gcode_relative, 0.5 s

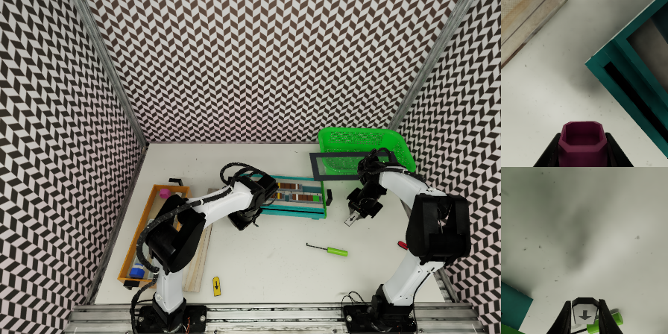R 315 -305 73, -3 5 -100, -74 -67 -1, 21. L 291 105 77, 19 17 -97, 69 -73 1, 35. Camera -129 80 883, 63 -1 -77, -1 -100 1

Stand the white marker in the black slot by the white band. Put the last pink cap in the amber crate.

T1 G91 G1 X-11.7 Y20.1 Z19.5 A-6.1 B-5.7 C5.3 S9.4
T2 G91 G1 X14.8 Y50.4 Z20.2 A0.1 B-0.4 C-7.5 S23.1
